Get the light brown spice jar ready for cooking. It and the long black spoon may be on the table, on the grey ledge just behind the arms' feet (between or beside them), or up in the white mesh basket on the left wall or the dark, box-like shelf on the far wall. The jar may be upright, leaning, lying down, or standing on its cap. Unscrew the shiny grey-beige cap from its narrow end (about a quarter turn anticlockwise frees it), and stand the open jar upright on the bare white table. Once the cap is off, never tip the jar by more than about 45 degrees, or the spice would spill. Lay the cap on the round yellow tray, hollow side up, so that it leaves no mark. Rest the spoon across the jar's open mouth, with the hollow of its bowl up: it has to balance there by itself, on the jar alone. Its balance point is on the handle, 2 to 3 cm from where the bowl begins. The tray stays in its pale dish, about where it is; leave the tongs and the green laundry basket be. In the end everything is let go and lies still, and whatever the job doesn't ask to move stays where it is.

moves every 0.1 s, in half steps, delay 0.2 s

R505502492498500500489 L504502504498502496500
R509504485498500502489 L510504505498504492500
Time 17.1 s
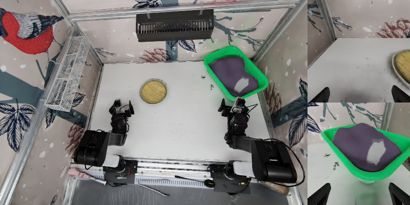C566 R593709339523523594597501476095 L428711345487523596599508512095

R515512477490500507494 L523506515493510484500
R518516475487500511500 L533506522492514474500
R515524477477498517500 L548506529488518463500
R505540478468498526500 L558506529485520457500
R497550478458498533500 L562508524481522451500
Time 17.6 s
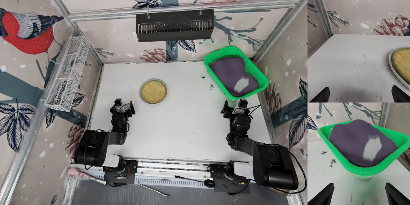C566 R596710336524528593597502474084 L431713347491528596600502509095

R491546479456500537500 L563508518477522449500
R490542471454502541500 L565506512475522447500
R487542457452504541500 L565504510473520448500
R489536445453508543500 L564502504471518450500
R488530437453510543500 L562500500469516450500
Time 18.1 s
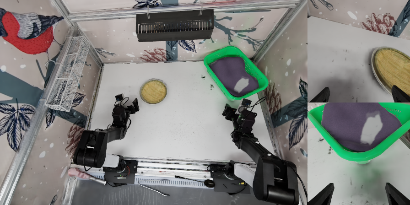C566 R596717332518551584595513472084 L440716351511540591597475500095

R491522426455514543500 L562494494467514450500
R493516420455516543500 L562490490467514450500
R497510412456520541500 L561484486465514450500
R498504410458524541500 L559484484463512450500
R500498406460528541500 L557480480463512452500
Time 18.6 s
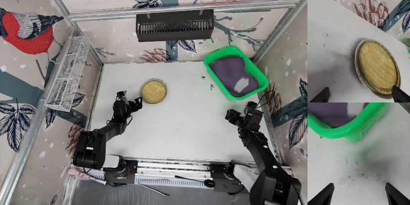C566 R597720321510574566588525459084 L449717351530551581585448501095

R504494402462532538500 L557476478461510452500
R508488401466536536500 L554472473461510454500
R512484401470538536500 L552466473459508454500
R514482403474540534500 L552464469459508456500
R516482407476542532500 L550462467457508457500
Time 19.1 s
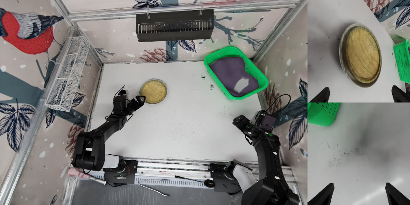C566 R602719304506588547570530435084 L458715349548557567568428513095

R519482411482542527500 L550458461455506457500
R521480413484544525500 L548456459455506457500
R525480414487546521500 L545450457453506459500
R525480418491544519500 L543448457453506459500
R511484445495528514500 L534456466466504470500
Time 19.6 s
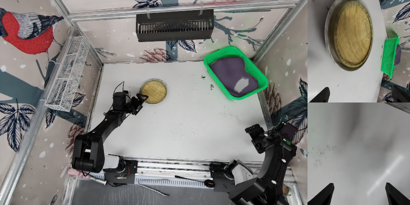C566 R610717287505594534540529413084 L465710344563559551550419532095

R511486447497526512500 L532454464466504472500
R517484443499530510500 L532452460462504470500
R517484451498526506500 L528454470470504474500
R517486447498526506500 L528448468468504474500
R519488443498528504500 L528446462464504472500
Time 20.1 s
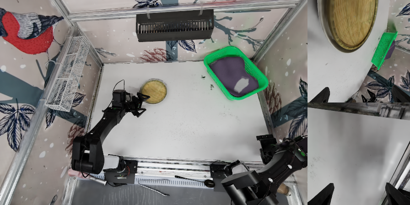C566 R617716273507596529512528405084 L470705339573557537536422551095

R517488447498526504500 L524448466470504476500
R515490443498526504500 L526444462468504474500
R516490437498528504500 L525442458462504472500
R513492443498526504500 L524446464468504476500
R510492439498526502500 L524440462466504476500
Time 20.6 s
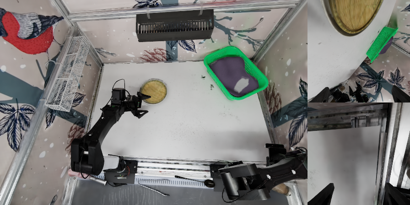C566 R622715262512596525490527404084 L473700334580554527526429565095

R508492435496528502500 L523438458462504474500
R506492439496526502500 L522442463466504476500
R502494436496526502500 L520438461464504476500
R498494434496524502500 L520440459464504476500
R496494432496526502500 L518438459464504476500
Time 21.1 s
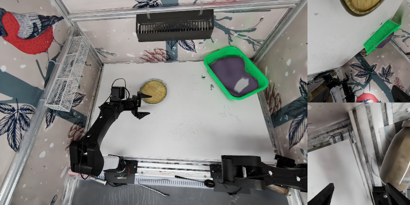C566 R625715249517596521468525409084 L476693330586548518518440578095

R495494458496514502500 L514448465475504482500
R494494468496510500500 L514452469477504483500
R494492468496510500500 L512456471479504485500
R494492464496512500500 L512454473481504485500
R494494468496510502500 L511456475483504485500
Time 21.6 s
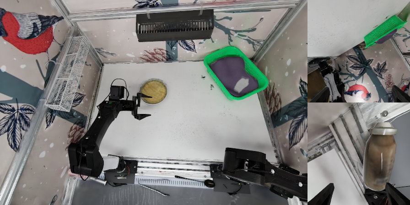C566 R625716239520597517454524415084 L477687326590543511513452587095

R494494474496508502500 L511458477485504487500
R497494478496506502500 L509462479487506489500
R497492480496506500500 L509462479489504489500
R497492480 L509464479489504489500
R497492478498506500500 L509466479487504489500
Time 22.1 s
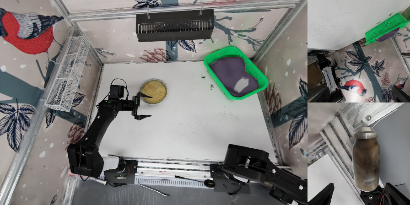C566 R624716233520597514447523419084 L478684324591540507511459590095

R497492482 L509468479489504491500
R499492488 L507468484493504490500
R502490494 L507470486496504492500
R502490496 L507472486496504492500
R502490496 L505472488498504492500
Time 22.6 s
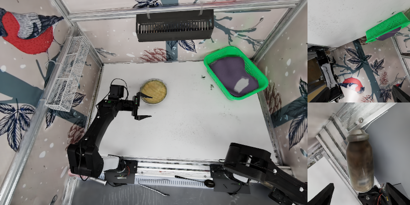C566 R623717231521597513444523421084 L479683323592539506510463592095

R502490496 L505472488498504492500
R500492496 L505476490498504494500
R496496498 L504484492
R494500500 L502494494
R494502502
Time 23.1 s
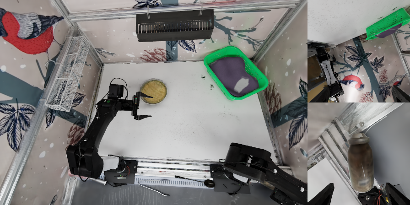C566 R625715230522597512444523420084 L479680322593536504510463592095

R496500502
hold
hold
hold
hold
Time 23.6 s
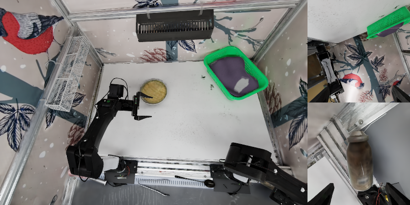C566 R624715230520597513444522420084 L479679321593536503511465593095

R502504500
R502510502500498502500
R506524502500496508500
R508540504503494512500
R510550503503492514500
R510550505503492512500
R506548506503492512500
R502536506502494508500
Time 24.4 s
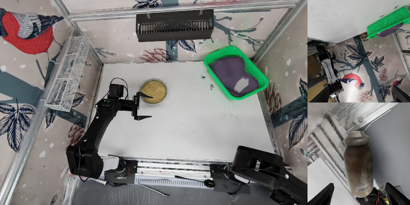C566 R625720230513598515445520419084 L479679321593536503511465593095

R500532506502494506500
R498530506502494506500
R496534508502494508500
R495534510503494510500
R493530510502494508500
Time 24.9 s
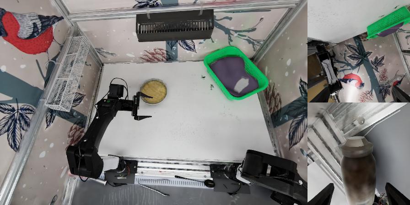C566 R627725230509598516446519418084 L479679321593536503511464593095

R493528508502494508500
R493528508502494508500
R491524509502496506500
R491520509502496506500
R491514509
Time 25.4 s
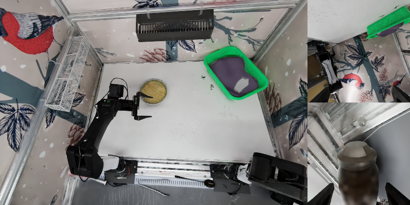C566 R627728230505598517448517417084 L479679321593536503511464593095

R489514509
R489512509
R489512509
R490512507
R492508504
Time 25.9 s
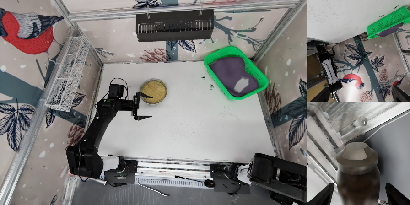C566 R627729231504598518448517416084 L479679321593536503511464593095

R498504502
hold
hold
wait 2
R498500500500500500460
R498500500500500500460
